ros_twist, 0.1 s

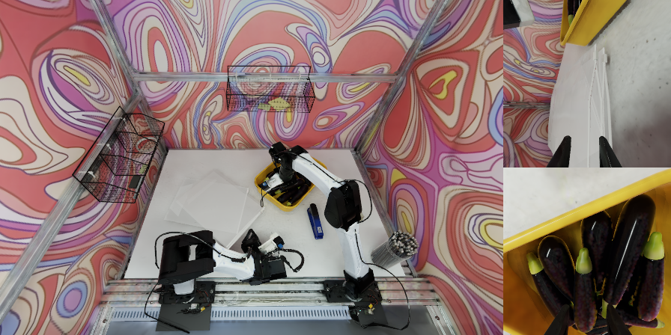R 418 -81 106, 19 -2 -98, 89 42 16, 35. L 190 66 79, 94 7 -34, -30 -35 -89, 24. Camera -137 73 892, 64 -1 -77, -1 -100 0

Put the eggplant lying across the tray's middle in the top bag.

right_twist: {linear: {x: 0.000, y: 0.000, z: 0.000}, angular: {x: 0.00, y: 0.00, z: 0.00}}
right_gripper: {position: 0.034}
left_twist: {linear: {x: -0.004, y: 0.005, z: 0.000}, angular: {x: 0.04, y: 0.00, z: 0.01}}
left_gripper: {position: 0.023}
